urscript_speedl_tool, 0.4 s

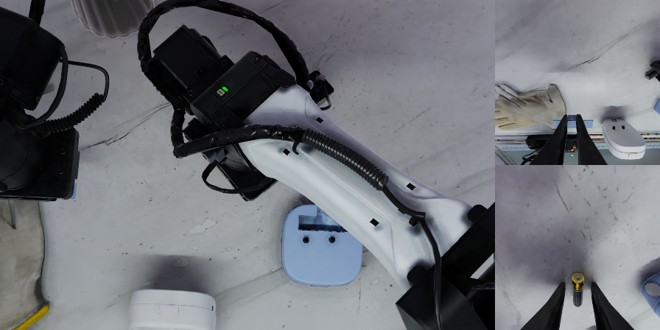R -8 739 146, -1 100 0, 63 1 -77, 34. L -208 642 112, 0 100 1, 100 0 -5, 15. Camera 753, 0 98 19, 100 0 0

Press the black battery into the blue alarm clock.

speedl(in_tool([0.006, -0.002, -0.023, 0.00, 0.00, 0.01]), a=5) # right
rq_move(255) # right
speedl(in_tool([0.000, 0.000, 0.000, 0.00, 0.00, 0.00]), a=5) # left
rq_move(255) # left
